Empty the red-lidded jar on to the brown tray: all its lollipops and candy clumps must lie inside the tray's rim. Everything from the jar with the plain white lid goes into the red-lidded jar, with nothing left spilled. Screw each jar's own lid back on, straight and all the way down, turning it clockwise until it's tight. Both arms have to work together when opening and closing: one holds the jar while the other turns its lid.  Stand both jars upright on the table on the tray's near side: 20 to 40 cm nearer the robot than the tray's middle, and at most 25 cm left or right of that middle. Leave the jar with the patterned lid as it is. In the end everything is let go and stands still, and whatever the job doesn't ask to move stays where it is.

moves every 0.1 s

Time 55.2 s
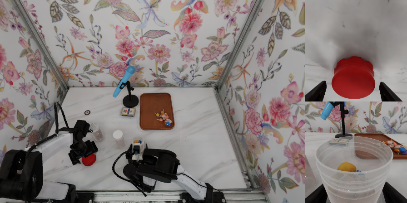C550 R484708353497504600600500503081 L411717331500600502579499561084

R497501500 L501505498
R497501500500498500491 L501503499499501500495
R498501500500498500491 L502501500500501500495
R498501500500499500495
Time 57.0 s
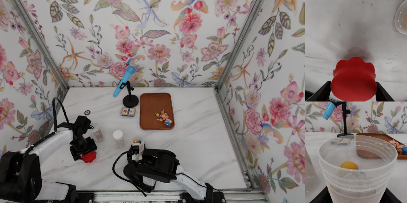C550 R483708353495504600600500505064 L414707334500600503582498558069

L531422503499506500490
L540426499496505500490
L554448500494502501490
L563468504492499502490
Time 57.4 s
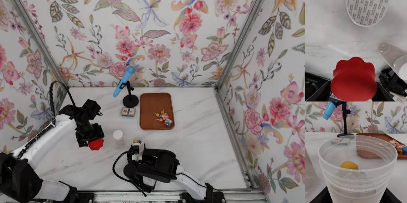C550 R483708353495504600600500505064 L430685339502600507587495549069

L570487509492496502490
L572492515495494501490
L572494521498493500490
L572494523499493500490
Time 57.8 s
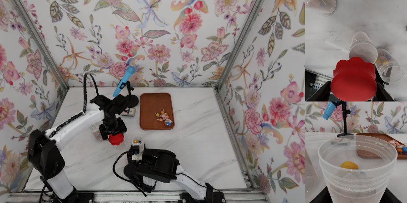C550 R484708353495504600600500505064 L455683346500600502588499548069

L566501515499494500490
L559509505498494501490
L546513495497495502490
L540513493498495501490
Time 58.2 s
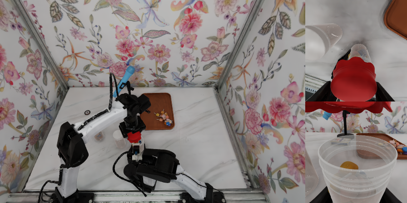C550 R484708353495504600600500505064 L475687349500600502587499550069

L524508495498496501490
L511502497499496500490
L503497500499497500490
L501496500
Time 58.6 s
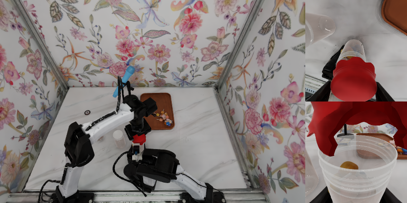C550 R484708353495504600600500505064 L480689348499600501586500551069

L501496500
L500497500
hold
hold
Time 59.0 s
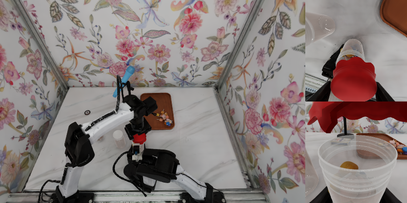C550 R484708353495504600600500505064 L480688348500600501586500552069

hold
hold
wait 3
L496503499
L492506497
